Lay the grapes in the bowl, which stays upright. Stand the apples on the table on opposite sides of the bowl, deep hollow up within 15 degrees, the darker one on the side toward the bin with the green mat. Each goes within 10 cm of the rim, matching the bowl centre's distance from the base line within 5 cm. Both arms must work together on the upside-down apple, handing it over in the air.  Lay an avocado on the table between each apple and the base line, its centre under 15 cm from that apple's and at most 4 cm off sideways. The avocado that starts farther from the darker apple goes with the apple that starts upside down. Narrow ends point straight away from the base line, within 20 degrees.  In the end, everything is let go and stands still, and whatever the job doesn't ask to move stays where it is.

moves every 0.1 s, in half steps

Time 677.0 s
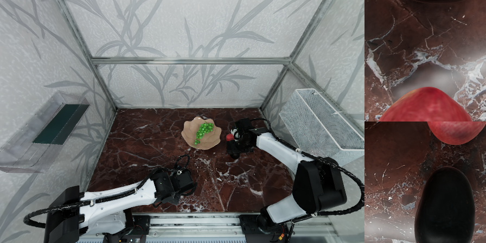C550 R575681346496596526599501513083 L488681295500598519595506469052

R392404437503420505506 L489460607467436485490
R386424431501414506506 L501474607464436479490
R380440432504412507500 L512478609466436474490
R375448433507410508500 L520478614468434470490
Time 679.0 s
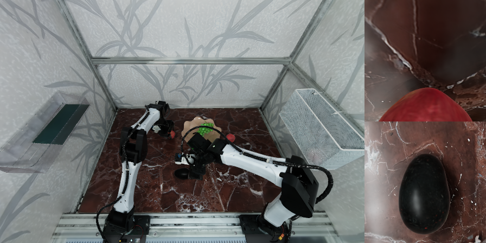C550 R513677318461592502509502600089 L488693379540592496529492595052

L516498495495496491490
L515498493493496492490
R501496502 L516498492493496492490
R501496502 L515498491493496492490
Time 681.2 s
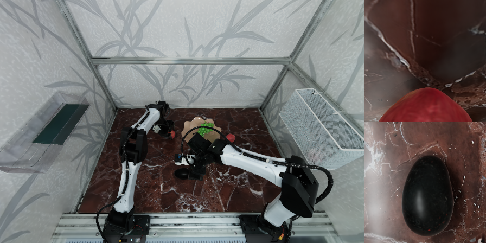C550 R512678317460592501508502600089 L488692379541591496528492596052

L512500493494498494490
L512500493494498494490
L510500494494498494490
L510500494494498494490
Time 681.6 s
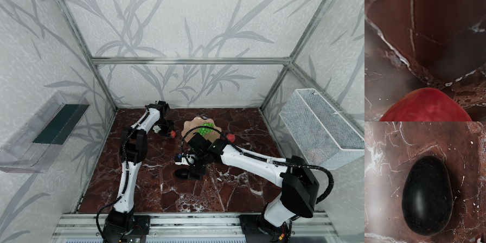C550 R512677317460592501508502600089 L488692379541591496528492596052

L510500494494498494490
L510500494494498494490
R490520499 L512510493494498494490
R479540501500504500500 L512518493495498496490
R466572502 L511528491495498496490
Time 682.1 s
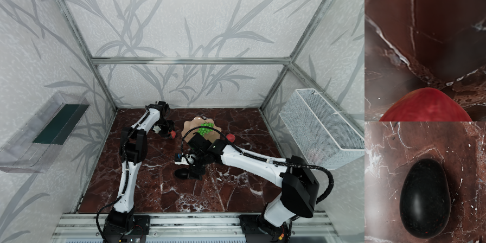C550 R511678318458591503508501600089 L489693378542591495528492596052

R455604503498506497500 L513532490
R456606501498506497500 L513522495
R463590504501506497500 L513510499
R470562509504506500500 L512504500499498498530
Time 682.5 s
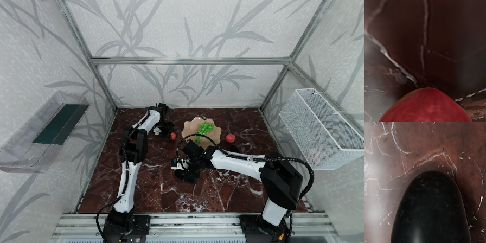C550 R506691317460592501509503600089 L489696378542590495527493596057

R472550512504506500500 L511504498499498498530
R481542507 L508506498497498499520
R489536502500504496500 L508506498
R496528500500504496460 L498480497
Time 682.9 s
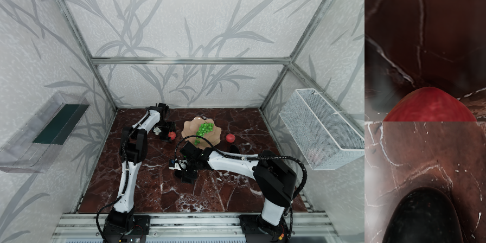C550 R504694318459591503509501600079 L489696378542590495527493596081

R497524499500504496460 L487456498
R497524499500504496468 L464426498502506503500
R499524498500504496483 L444406496508514509500
R499524498500504496484 L410412486518530522500
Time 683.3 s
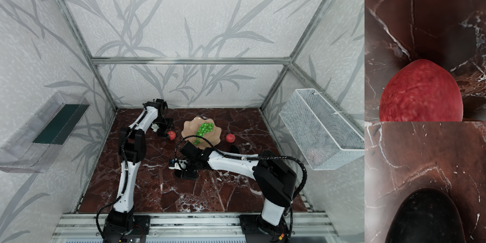C550 R503694319458591503510501600054 L485688379541591496529491595081

R499526498500504496485 L388416481531544535500
R500498496499504494485 L381422476540554544500
R500470496499504494490 L380426479545560548500
R493444511499524494490 L380432486549564550500
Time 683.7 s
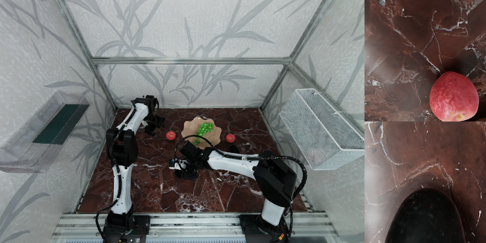C550 R504693318460592502511502599054 L468679375525597502552485584081

R481420530501544497490 L378440499553566550500
R475430548502566499490 L378444506554566551500
R476456554501580497490 L377442513557566552500
R481486558498590497490 L379436519560568553500
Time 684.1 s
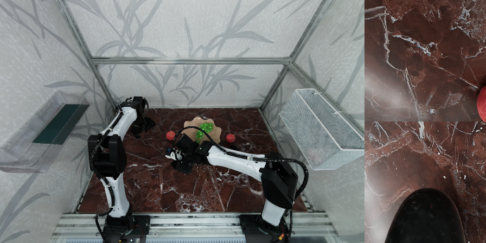C550 R499681325460590515537501593054 L450674371507598517578484561081

R480506561497596495490 L381432523560568553500
R481522565496598493490 L384430525560566553500
R481526565496600493490 L388430528560566553500
R484522566499600494490 L410434529553556545500
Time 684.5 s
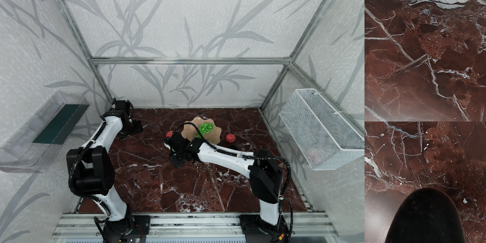C550 R494680335471591528573502568054 L432669369497593537594490533081

R485518565499600494490 L431438532547548539500
R489520563500600493490 L462446534536534529500
R491526559499600491490 L485456530526524520500
R497544553501598490490 L497460525521514511500
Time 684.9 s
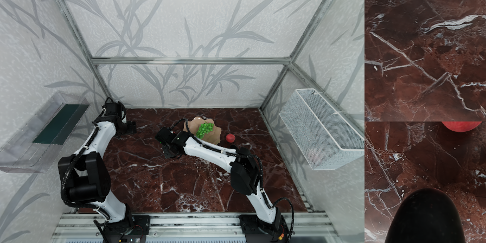C550 R488680346484591538596504529054 L425667371493588548598498517081

R504560549500596488490 L498464520517508509500
R518580526498572485490 L499464517516506507500
R527592507498546485490 L498466515515504505500
R535574493499526482490 L499466514515504505500
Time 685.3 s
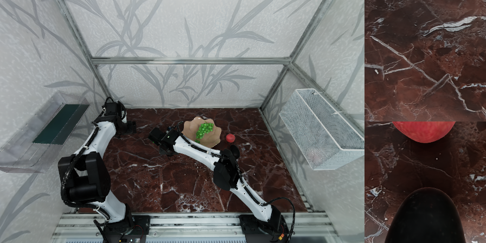C550 R487689351499593538600502498054 L425667371493587549599499515081

R524546497503516486490 L499466514515504505500
R509522507508510493490 L499466514515502505500
R508522505508508493490 L499466514516502504500
R508522505507506491490 L499466514515502502500
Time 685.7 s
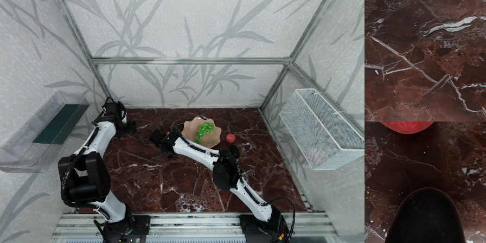C550 R488691350501593537600501495054 L425667371493587549599500515081

R508520505507506491490 L499468514515502502500
R506518506507506491490 L499466514514502503500
R506518506507506491490 L499466514514502503500
R506518506507504491490 L498466513514502503500
R506518506507504491490 L499466514514502503500
R506518506507504491490 L498466513514502503500
R506518506507504491490 L498466513514502503500
R506518506507504491490 L499466514514502503500
R506518506507504491490 L499466514514502503500
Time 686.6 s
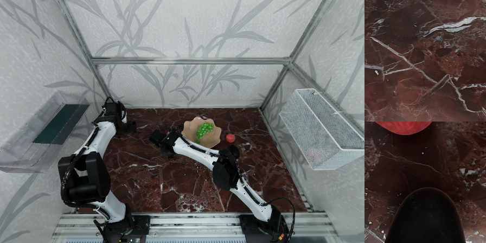C550 R488691351502593538600501494054 L425667371493587549599500515081

R505518504507504491490 L499466514514502503500
R503516501504504495490 L499466514514502503500
R500508500 L498466513514502503500
L498468513514502503500
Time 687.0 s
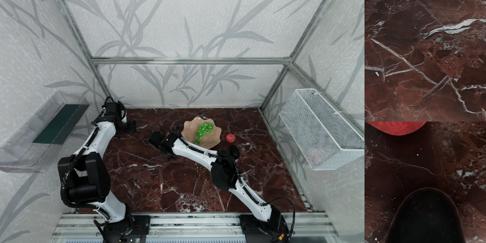C550 R489693351504592539600498493054 L425666372493586550599500515081

L500472512512502504500
L499480510509502504500
L500484507508502502500
L501484506507502500500
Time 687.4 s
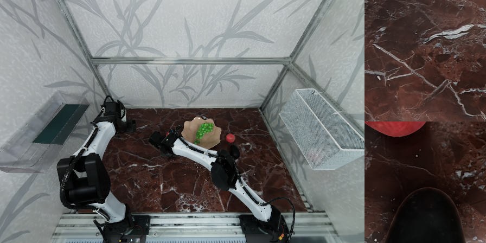C550 R489693351505592540600498492054 L425664372492585552599500515081

L501486506505502501500
L500486504505500501500
L500486504505500501500
R494512501 L500486504505500501500
R489522504 L500486504505500501500
R485528509 L500486504505500501500
R481526511 L500486504505502501500
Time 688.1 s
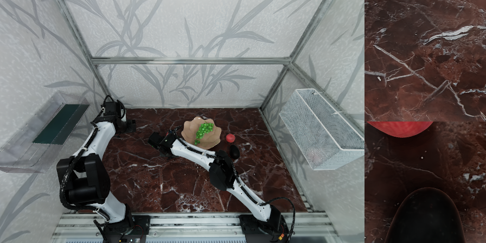C550 R487694352505591541600498492054 L425664373492585553599500515081

R486520508 L500490504
R496522500 L500494504
R503522493495498496531
R505520492493498497531
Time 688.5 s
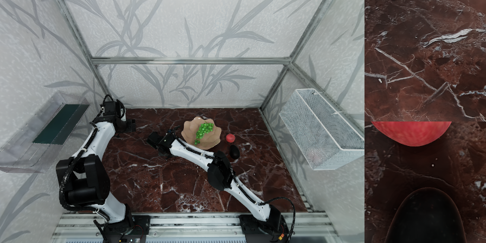C550 R486696353504591542600499492073 L425663373492584554599500514081

R503516493495498496520
R503508493
R501502495
R500500496
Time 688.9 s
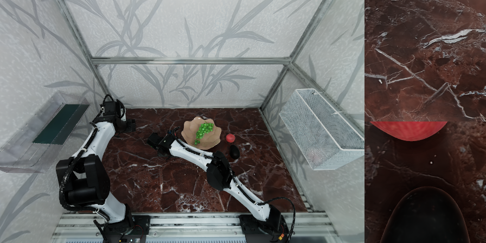C550 R486697353505591541600498492083 L425662373492584554599500514081

R501498495
R500498496
R499474487
R499452479
R500416469498492501500
R502392461498484501500
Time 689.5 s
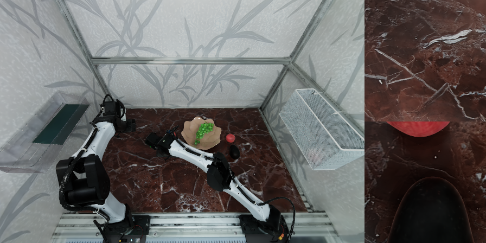C550 R485694351505591541600497494083 L425662373492584554599500514081

R513374460497462499500
R517348466498442504500
R520346472500426507500
R514362477499416510500
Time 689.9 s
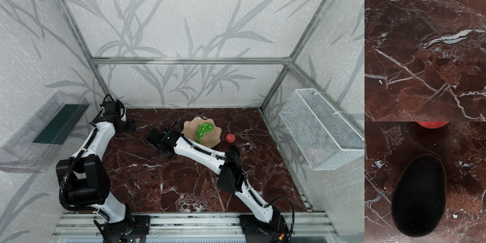C550 R488677344497592539598495519083 L425662373492584554599500514081

R518394475501412509500
R526418473500410507500
R532446464499410505500
R530458461499410510500
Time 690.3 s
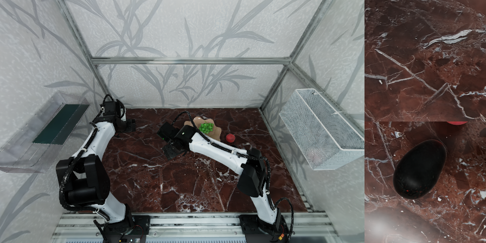C550 R495669340484594532584495555083 L425662373492584554599500514081

R519472465501422513500
R510478473502436515500
R493474485505456516500
R486470492505470516500
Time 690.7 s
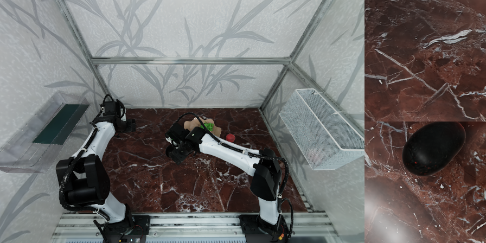C550 R499671336477594525567497574083 L425662373492584554599500514081

R485464495505482516500
R491462496504488514500
R494464494501490513500
R497464495501492513500
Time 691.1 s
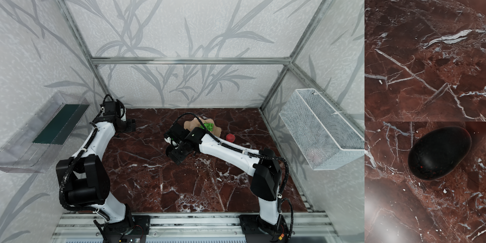C550 R498671336475594524564497577083 L425662373492584554599500514081

R497464495501492513500
R497464495501494513500
R498464497503494512500
R498464497503494512500
R498464497503494512500
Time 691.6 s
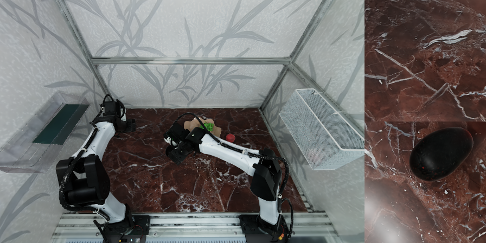C550 R498671336475594524563497577083 L425662373492584554599500514081

R498464497503494512500
R498464497503494512500
R500462496502494511500
R500462496502494511500
R500462496502494511500
R500462496502494511500
R500462496500494512500
R500462496500494512500
R500466496502496511500
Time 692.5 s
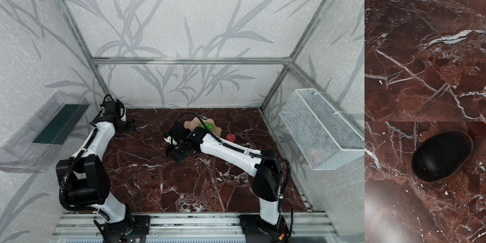C550 R498669336473593524563498578083 L425662373492584554599500514081

R500474496501496509500
R500478496500496507500
R500480496500496507500
R500480496500496507500
R500480496500496507500
R500480496500496507500
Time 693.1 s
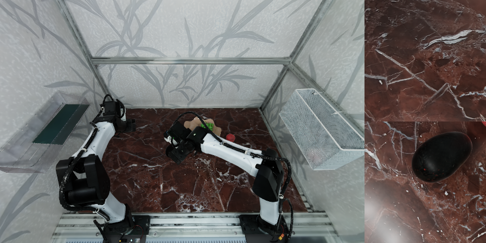C550 R498668336472593524562498578083 L425662373492584554599500514081

R500480496500498507500
R501482497501498506500
R499490498
hold
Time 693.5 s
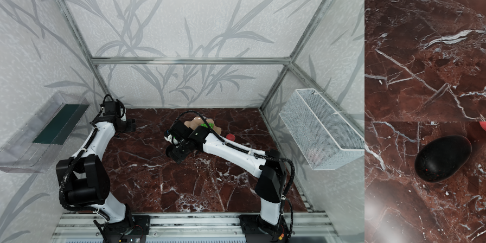C550 R498666335470592524562499579083 L425662373492584554599500514081

hold
hold
hold
hold
R498496501
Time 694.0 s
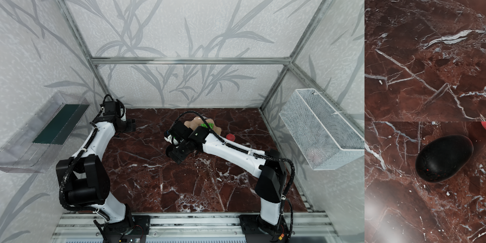C550 R498667335470592524562500579083 L425662373492584554599500514081

done
